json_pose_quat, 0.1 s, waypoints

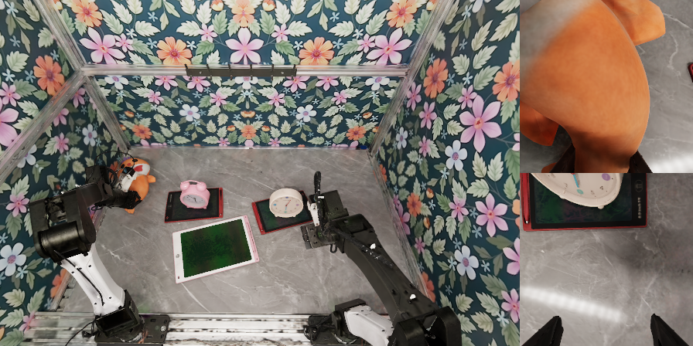R 243 -238 134, 39 11 -91, 26 -97 0, 72. L 435 431 40, 50 -13 -86, -22 -97 2, 38. Camera -131 -67 898, 63 1 -78, 1 -100 0
{"right": {"position": [0.243, -0.238, 0.134], "rotation": [0.028, -0.970, -0.128, -0.204], "gripper": 0.072}, "left": {"position": [0.435, 0.431, 0.040], "rotation": [0.040, 0.958, -0.105, 0.265], "gripper": 0.038}}

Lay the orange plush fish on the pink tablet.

{"right": {"rotation": [0.029, -0.969, -0.132, -0.205]}, "left": {"position": [0.395, 0.411, 0.070], "rotation": [0.036, 0.955, -0.107, 0.274], "gripper": 0.034}}
